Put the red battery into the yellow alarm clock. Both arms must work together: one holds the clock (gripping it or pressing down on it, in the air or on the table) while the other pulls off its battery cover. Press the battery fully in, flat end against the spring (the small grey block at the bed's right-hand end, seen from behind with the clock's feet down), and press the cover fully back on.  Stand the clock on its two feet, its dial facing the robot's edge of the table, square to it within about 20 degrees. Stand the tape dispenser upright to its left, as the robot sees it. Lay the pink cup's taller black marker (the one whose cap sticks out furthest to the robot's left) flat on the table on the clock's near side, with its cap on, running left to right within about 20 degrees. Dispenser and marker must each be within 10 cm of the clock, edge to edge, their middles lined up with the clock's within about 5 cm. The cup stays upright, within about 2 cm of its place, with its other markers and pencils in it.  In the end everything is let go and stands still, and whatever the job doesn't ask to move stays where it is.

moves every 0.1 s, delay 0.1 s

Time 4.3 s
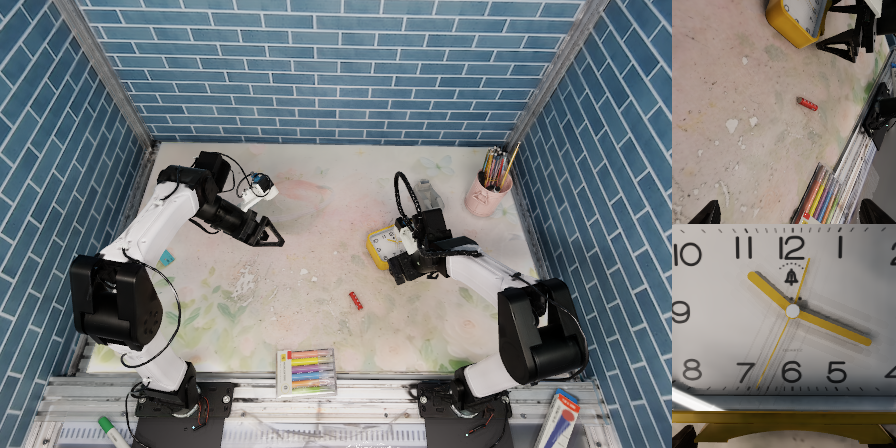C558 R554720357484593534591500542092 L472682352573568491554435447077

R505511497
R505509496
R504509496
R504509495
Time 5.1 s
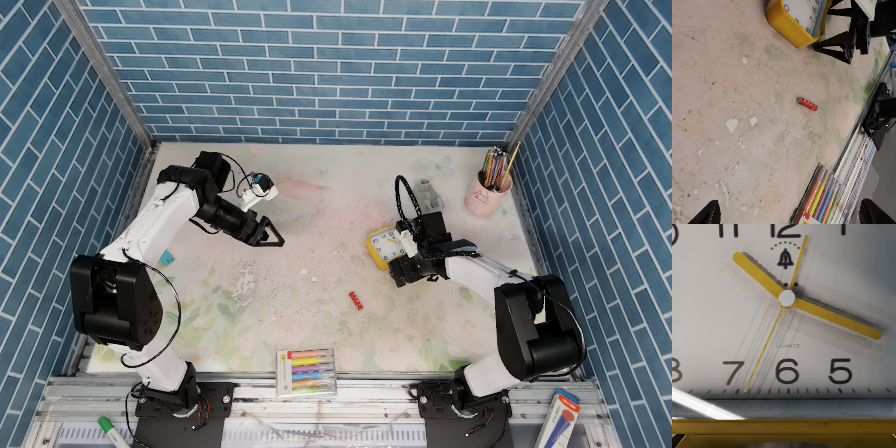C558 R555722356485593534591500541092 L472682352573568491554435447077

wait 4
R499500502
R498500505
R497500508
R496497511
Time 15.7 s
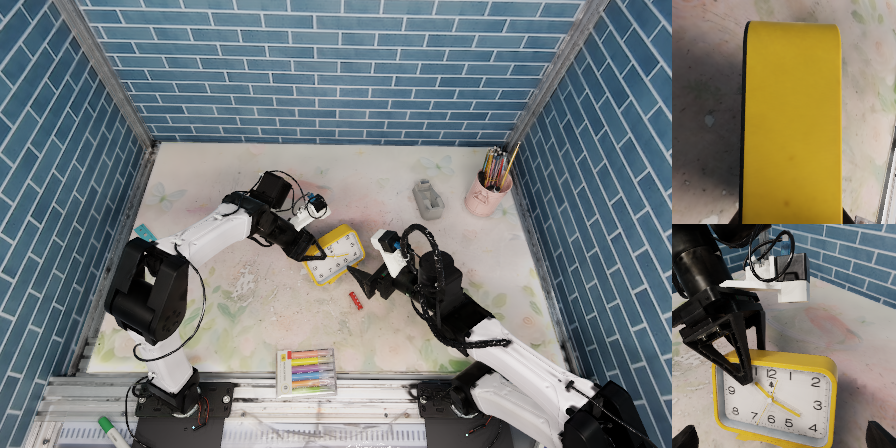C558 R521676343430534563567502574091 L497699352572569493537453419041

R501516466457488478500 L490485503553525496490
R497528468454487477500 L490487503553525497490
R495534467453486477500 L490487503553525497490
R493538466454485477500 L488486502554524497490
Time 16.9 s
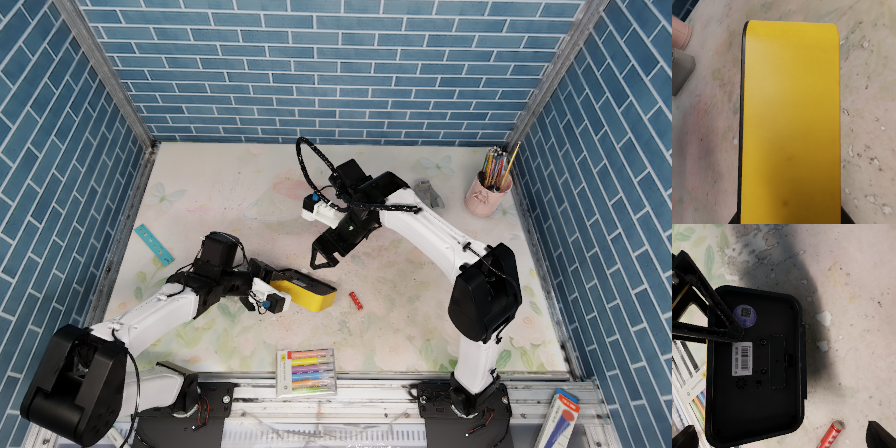C558 R497692348453586482552544574091 L476707333579557520469567432041

R487532474473495484500 L490508493532512500490
R487523464478496486500 L498509502521508499490
R486516458482498488500 L499512504514503499490
R489510453485500489500 L499510504508500499490
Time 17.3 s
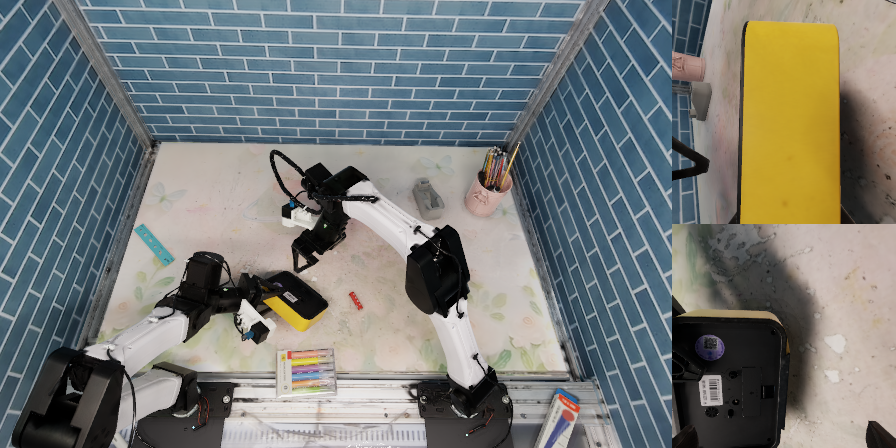C558 R488701347461587470551548572091 L474710331583551523463581454041

R489507456487502490500 L497508503504498500490
R498507467488503491500 L496506502502497501490
R506507476489504491500 L495506502501497502490
R512507482489504491500 L495506502501496502490
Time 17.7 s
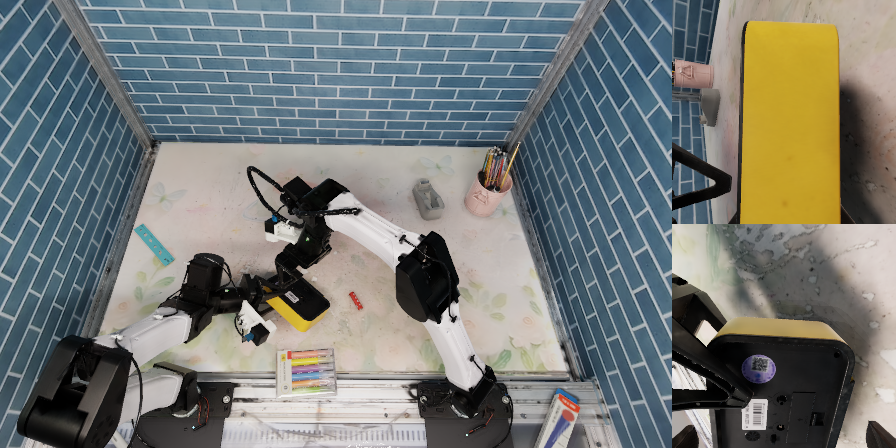C558 R481702340462587468550548572091 L474711331584548523464583457041

R514507483489503491500 L495506502501496502490
R515507482489502491500 L495506502500496502490
R515507482489502491500 L495505502499496502490
R515507483490501492500 L495505502499496502490
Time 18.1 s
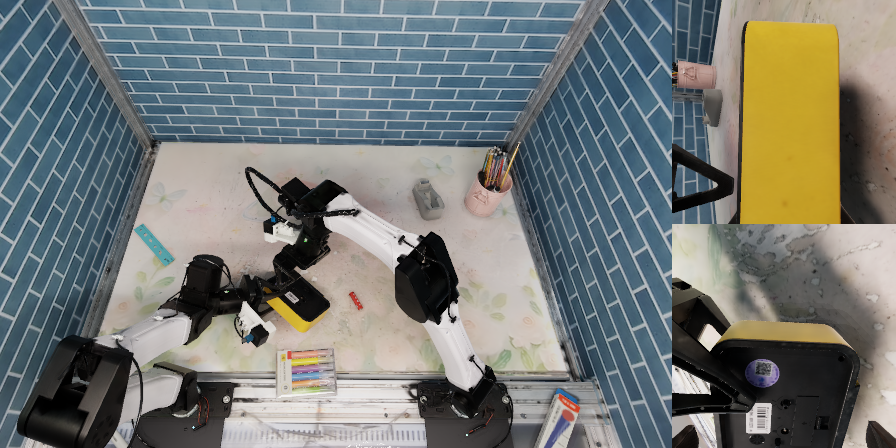C558 R481702339463587467552549570091 L474711331585547524465584458041

R513506485491501493500 L496505502499497502490
R511504487493501494500 L496504501499498502490
R507501491495500496500 L497504501499498502490
R505500494497500498500 L497504501499498502490
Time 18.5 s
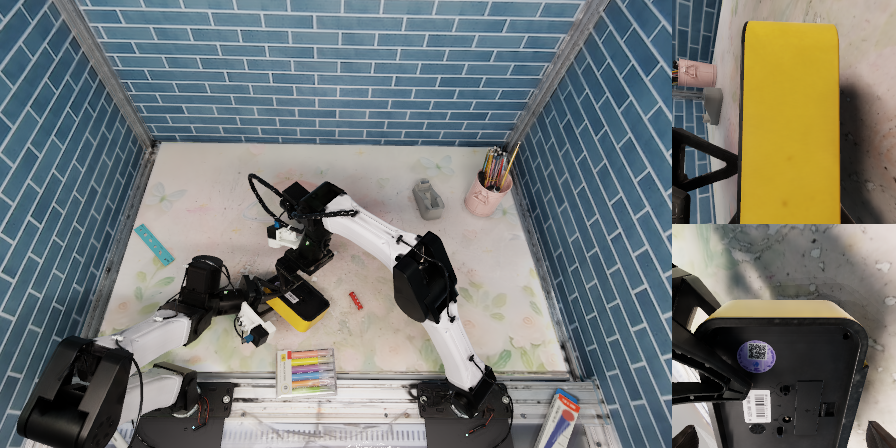C558 R484703336467586462555550566091 L474711331585547525466584458041

R502499498 L498504501
L498504500
L498504500
L498504500
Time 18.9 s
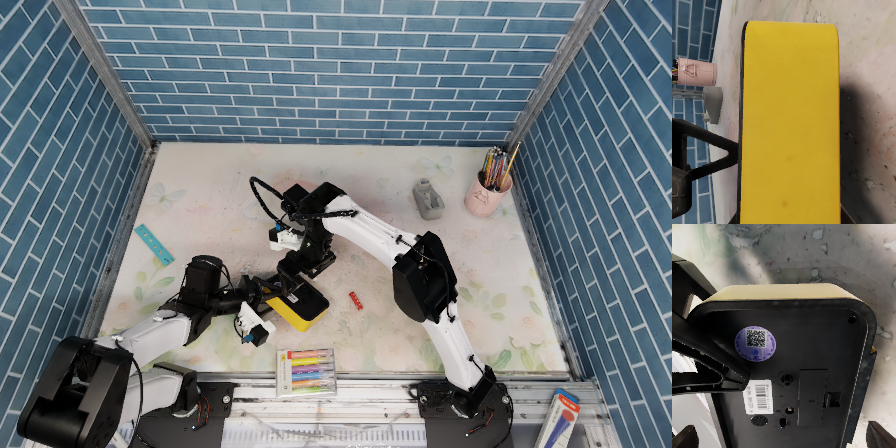C558 R485703335468586460556551565091 L474711331584547525466584458041

L498504500
L498504500
L498504500
L498504500
L498503500
L499503500
L499503500
L499503500
L499503500
L499503500
L499502500
L499502500
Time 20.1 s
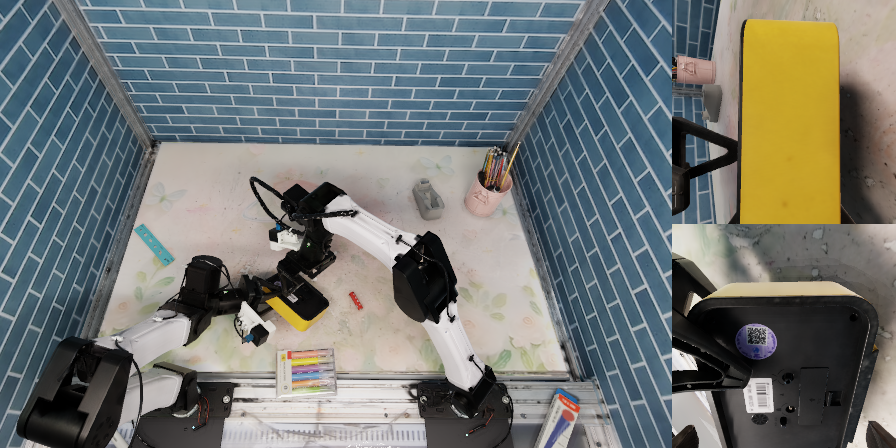C558 R485703335468586460556551565091 L474711332584548526465584458041

hold
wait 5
R500502492501501499500
R500503486502501499500
R502503486502502498500
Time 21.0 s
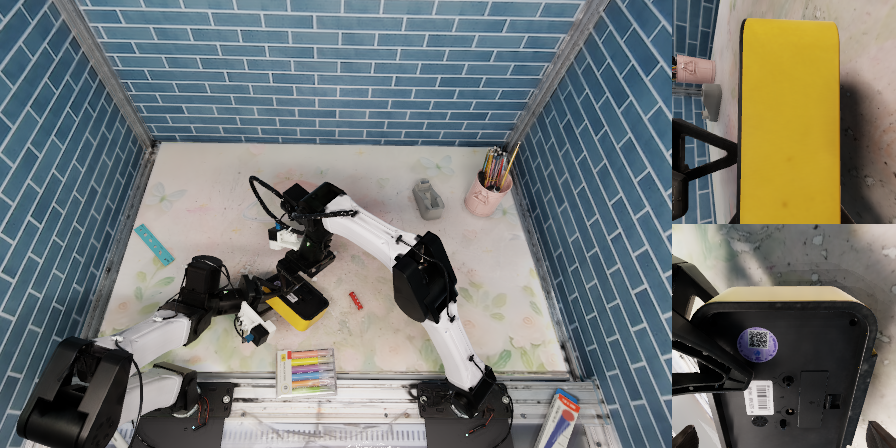C558 R484706335468586460556551565091 L474711332584548526465584458041

R501495490
R499488497504501501500
R501487500504501501500
R503489499503501500500
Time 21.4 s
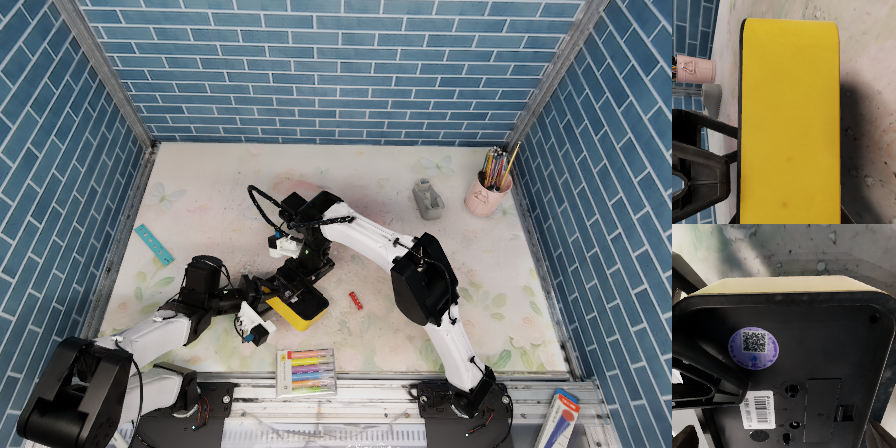C558 R484707332469586460557551565091 L474711332584548526465584458041

R501494497503501500500
R499498495
R498502494
R498507495
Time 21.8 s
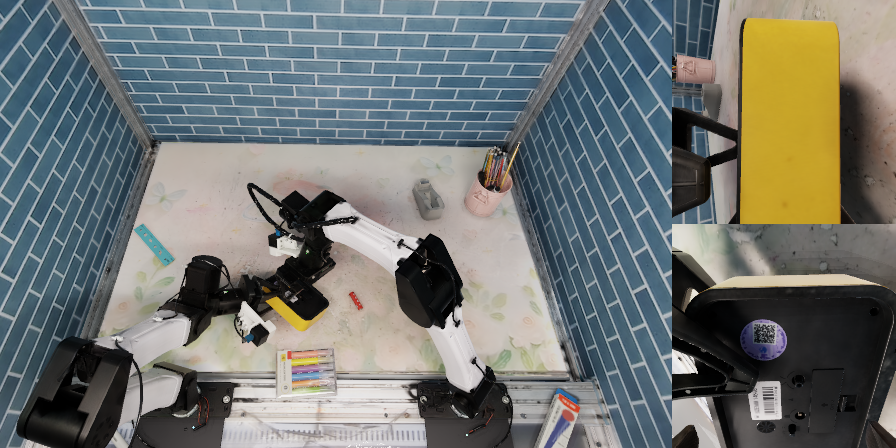C558 R484705332468587462557550565091 L474711332584548526465584458041

R498508495
R499509496
R498508496
R498508496
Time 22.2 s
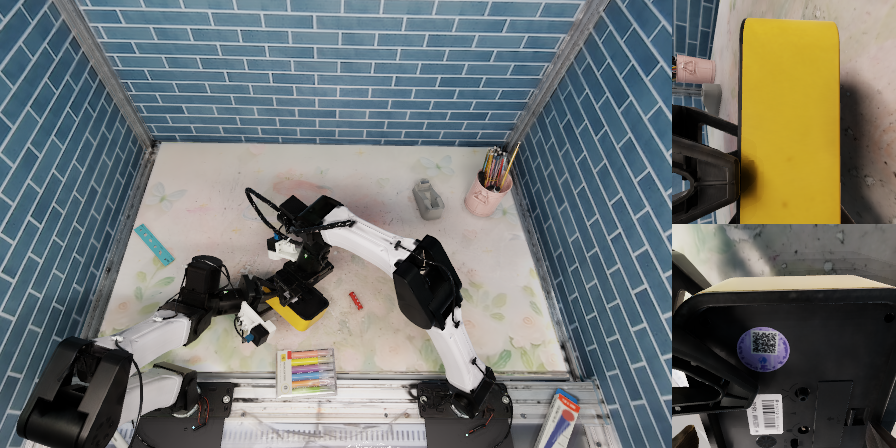C558 R483708331468587462557550565091 L474711332584548526465584458041

R498508496
R499506497
R500504498
R500504498
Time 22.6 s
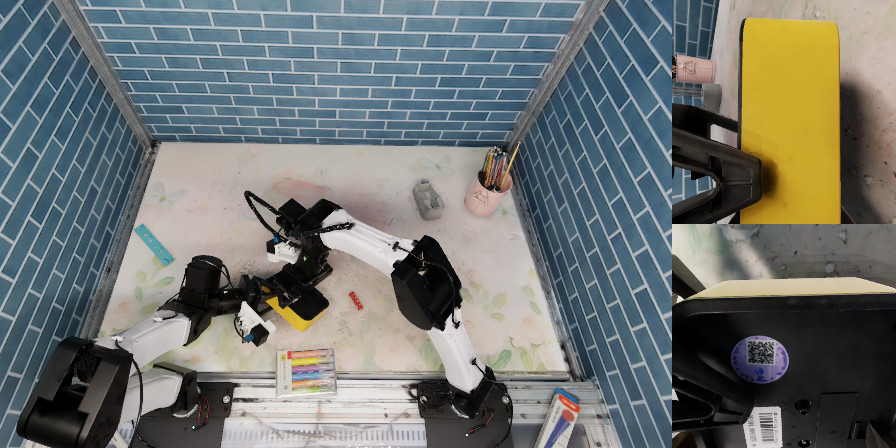C558 R482709330468587463558550565091 L474711332584548526465584458041

R500503498
R500503497
R500503497
R500503498
R500503498
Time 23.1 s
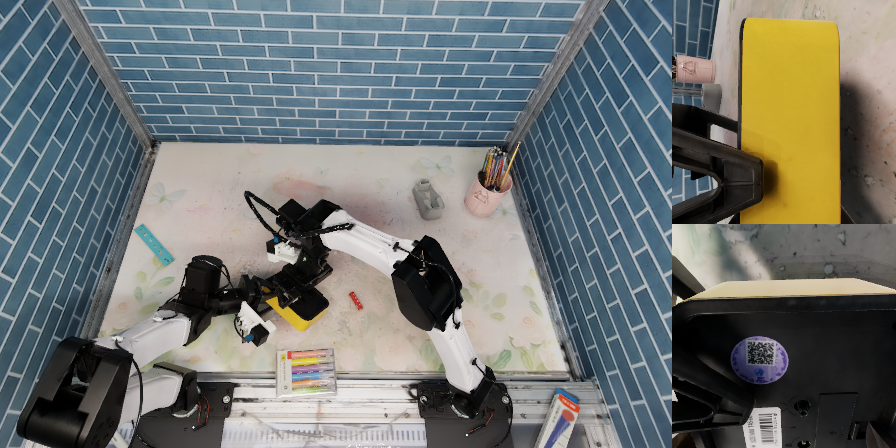C558 R482709330468587463558549566091 L474711332584548526465584458041

R500503498
R500503498
R500503498
R500503498
R500503498
R500502498
R500502498
R500502498
R500502498
R500502498499500500491
R500502498499500500491
R500501498499500500495
R500502498
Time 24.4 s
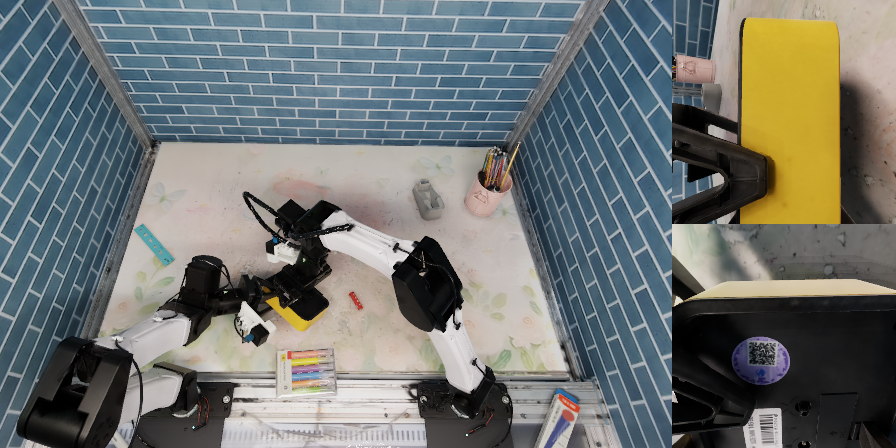C558 R482709330468588464558548566084 L474711332584548526465584458041

R500502498
R501502498
R501502498498500500493
R500502498498500500493
R502502499498501499495
R502502499498501499495
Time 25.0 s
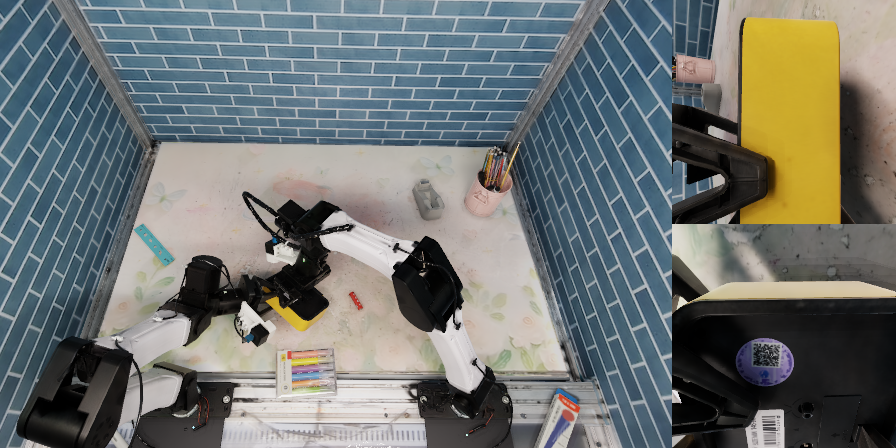C558 R482709330468588464557548567082 L474711332584548526465584458041

R502502499
R502501499500501497506
R502499500503500495500
R502498501506501494500
R503497501508501492500
R503496502510500490500
R504494502512500489500
R504493503513499489500
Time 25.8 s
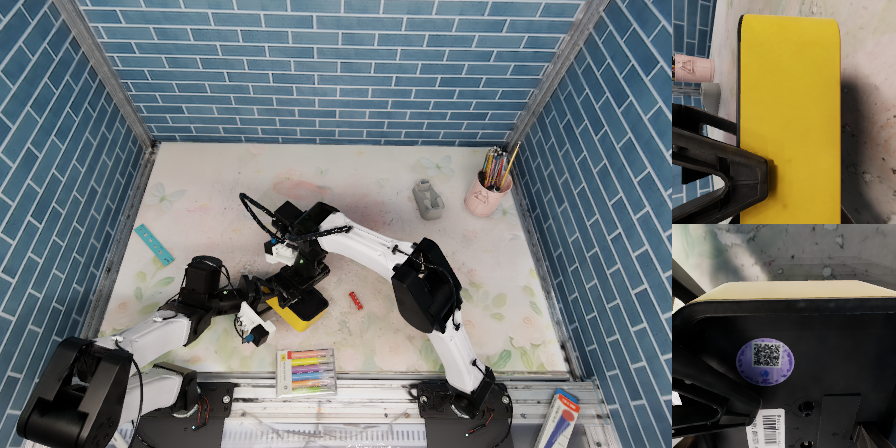C558 R482709330472591469560542568081 L473712332583549527464584459041

R505492503513499490500 L501499498
R505494503510499492500 L502499499
R504495503508498494500 L501499499
R504495503506498496500 L501499499
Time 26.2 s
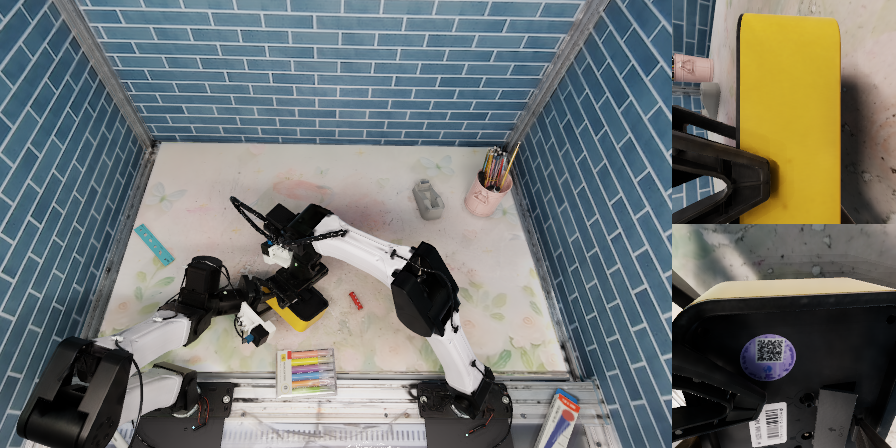C558 R482708330477594475563534570079 L473712332583549527464584459041

R504496503505498497500 L501499499
R504496503505498497500 L501499499
R504496503505498497500 L501499499
R504496502504498497514 L501499499
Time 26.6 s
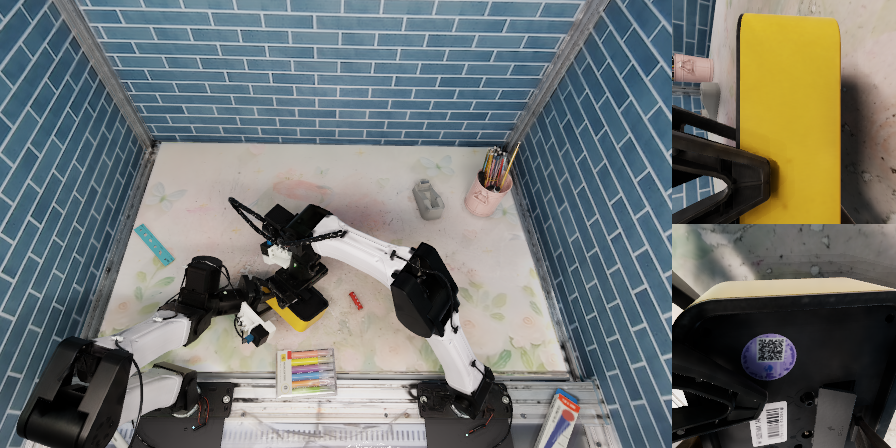C558 R482708330479595476563532571079 L473712332583549527464584459041

R504496502503499498511 L502499499
R502496504502500500506 L501499499
R498495508502501503500 L502498499
R497495509502501504500 L502498499
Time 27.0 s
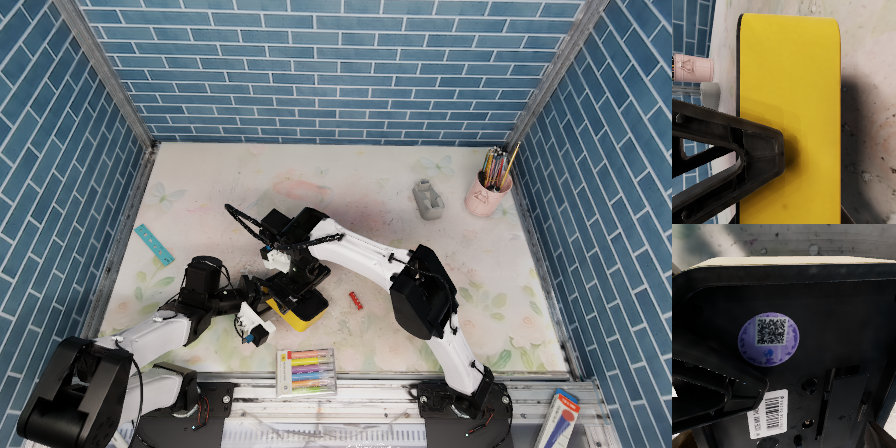C558 R484708328484596477563528573090 L473712332583549527464584459041

R496495507502501504500 L501499499
R495495506502501504500 L501499499
R496495505501501503500 L501499499
R499493505495501507500 L501498499
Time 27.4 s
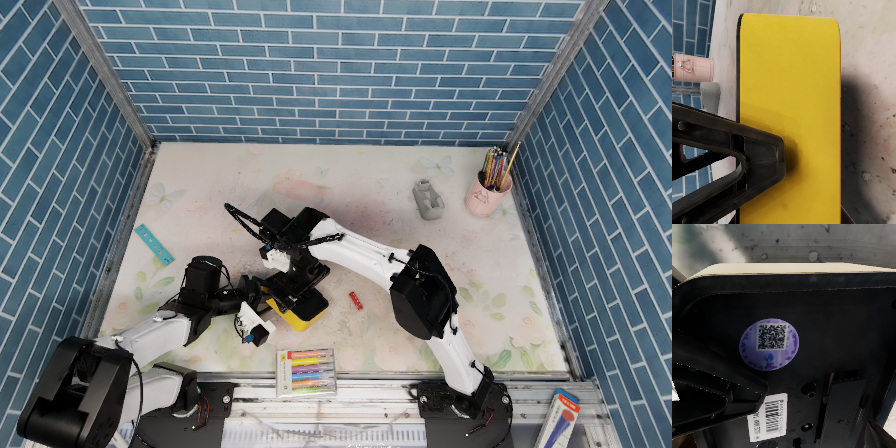C558 R483708329483596478562528573090 L473712332583549527464584459041

R501490505490501510500 L501498499
R502488505485500513500 L501498499
R503487502482499515500 L501499498
R502490498486498511500 L501500497
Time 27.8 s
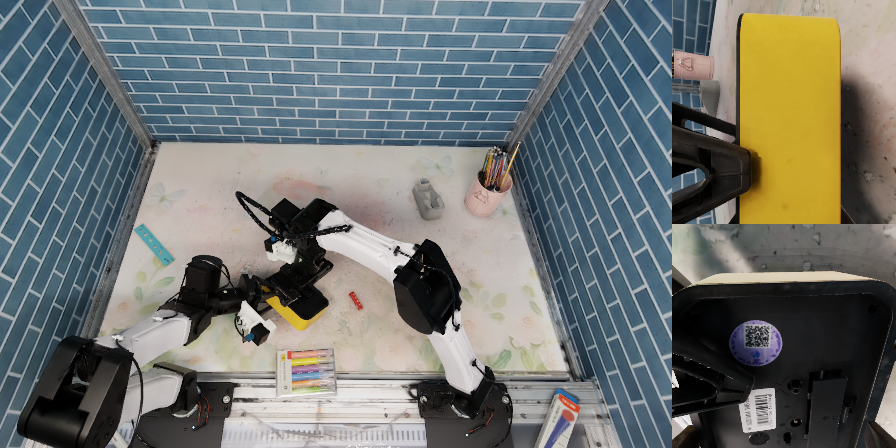C558 R484706333473591469560541569090 L473711332583549528465583457041

R500493495490498507500 L501500497
R499500494493498504500 L501500497
R500503496494498502500 L501500497
R503506498495498502500 L501500497
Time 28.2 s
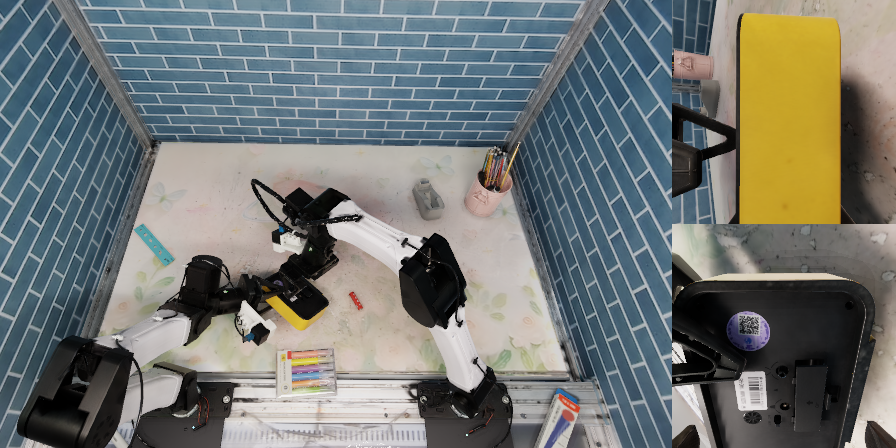C558 R486704334468588465557548567090 L473712332583549528465583457041

R502507497495498501500 L501500497
R503509499495499500500 L501500497
R504511499494499500500 L501500497
R504512499494499499500 L501500497
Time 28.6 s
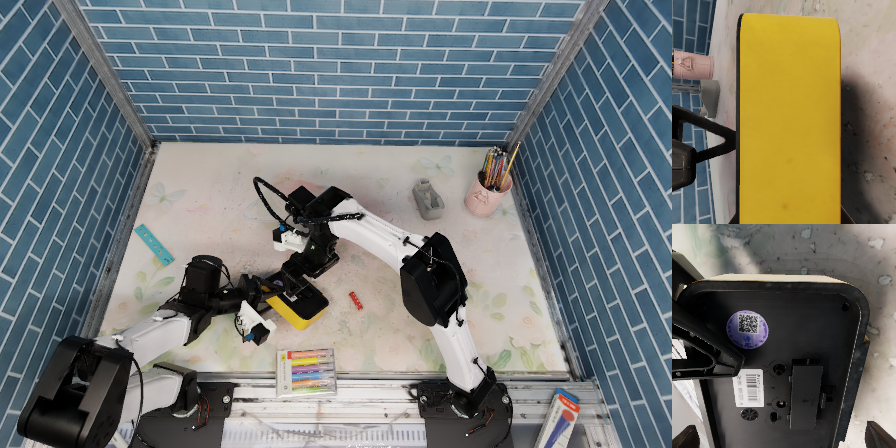C558 R487704336466587465556548567090 L473712332583549528465583457041

R505513500494500499500 L501500497
R505513499494500499500 L501500498
R503511497494500499460 L501500498
R502510495494499499460
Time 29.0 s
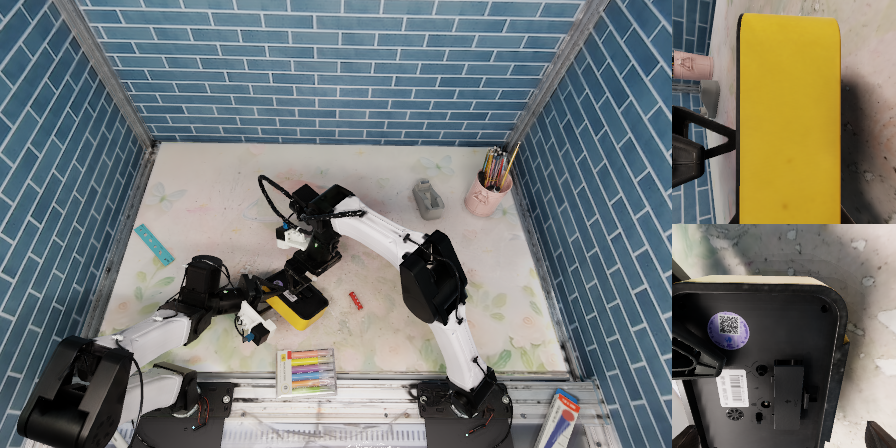C558 R488706338466587465556549567072 L473712332583549528465584458041

R501510493494499499460
R500509493494499499480
R500508493494500499490
R500508493494500499500
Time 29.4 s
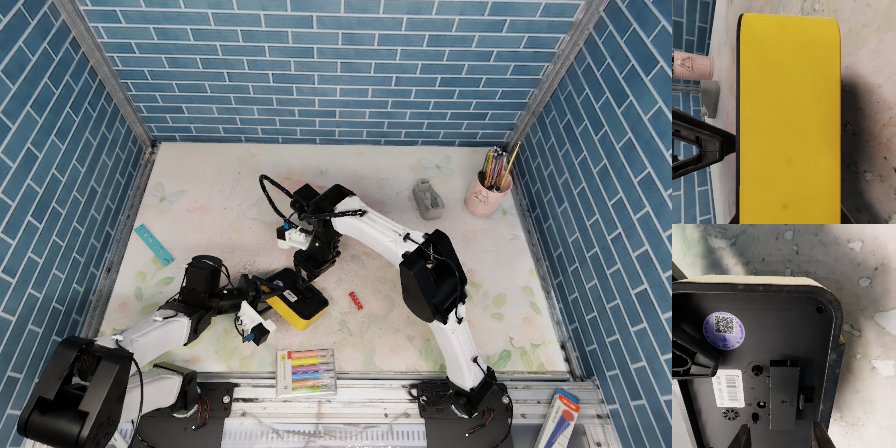C558 R488706338466587464555550567032 L473712332583549527465583458041

R501507494495500499500
R501504495497500499500
R501501497
R501501498
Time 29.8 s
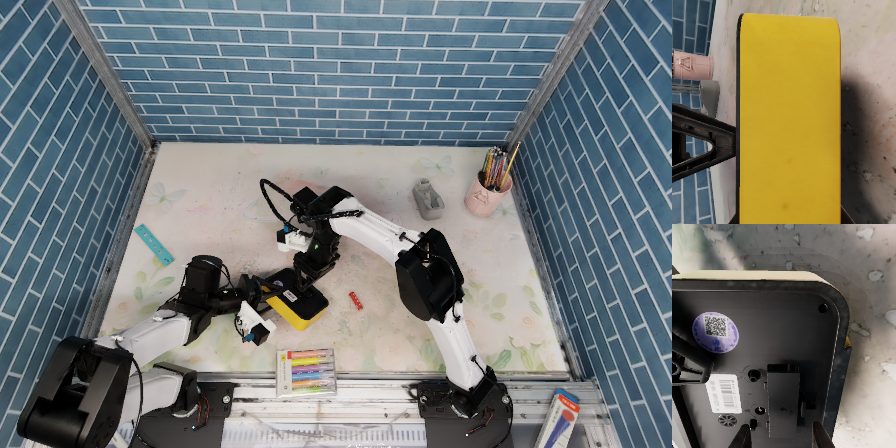C558 R488708336467586461556552565032 L473712332583549527465583458041

hold
hold
hold
hold
hold
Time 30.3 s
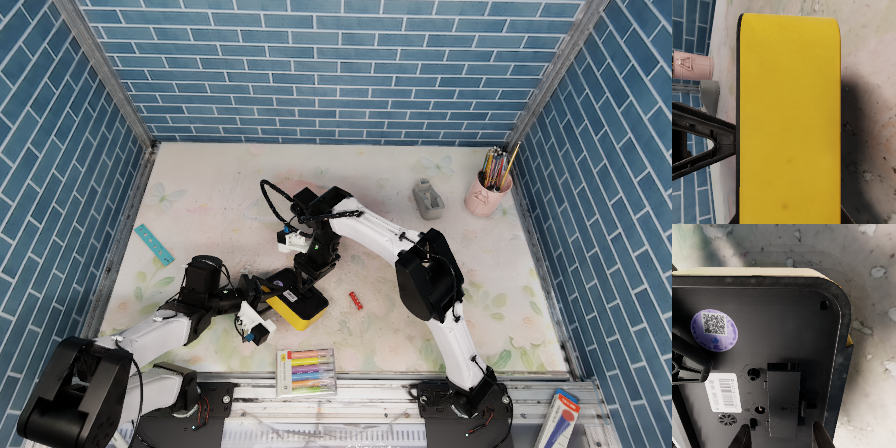C558 R488708336467586460556552565032 L473712332583549527465583458041

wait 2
R498503499
R497506499501501499500
R496508499501502498500
R495508501502503498500
R495509500502502499500
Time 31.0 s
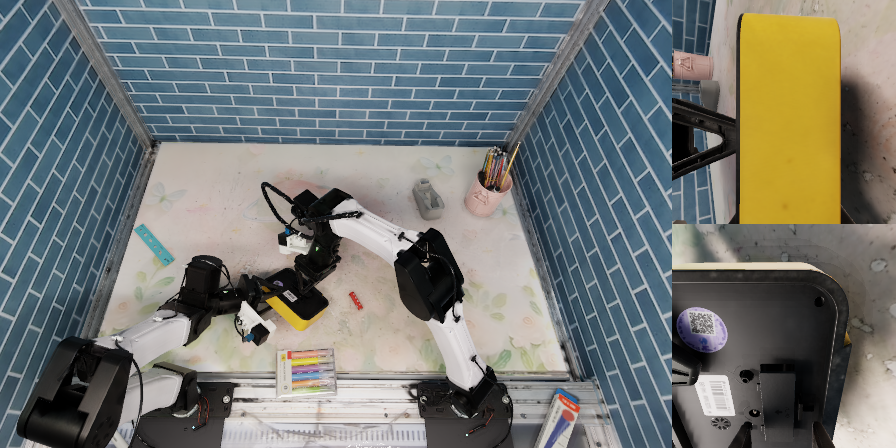C558 R489710336467585460557552563032 L473712332583549527465583458041

R495510499
R494509498
R494505500
R495503501
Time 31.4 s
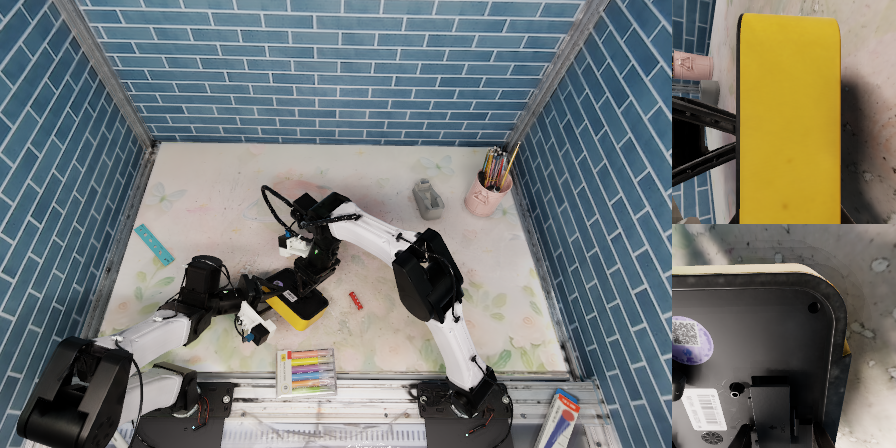C558 R488712335467586460558552563032 L473712332583549527465583458041

R496502501
R497502501
R497502501502501499495
R497502501502501499495
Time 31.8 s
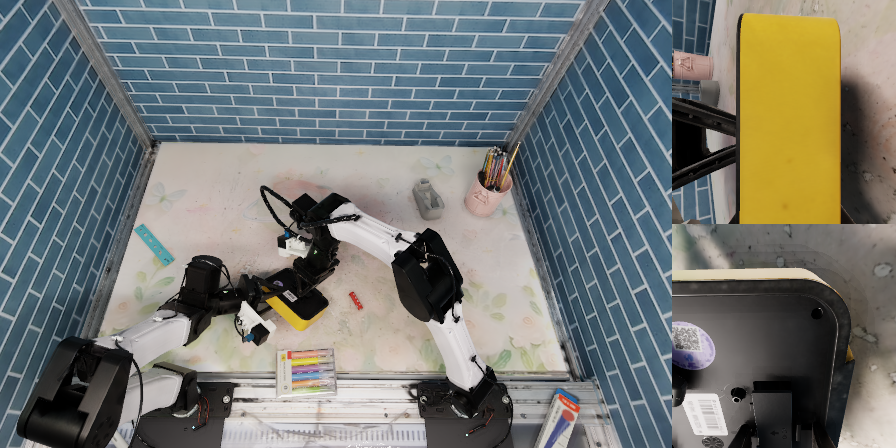C558 R488712335467586460558552563030 L473712332583549527465583458041

R498502501502500499495
R499502501
hold
hold
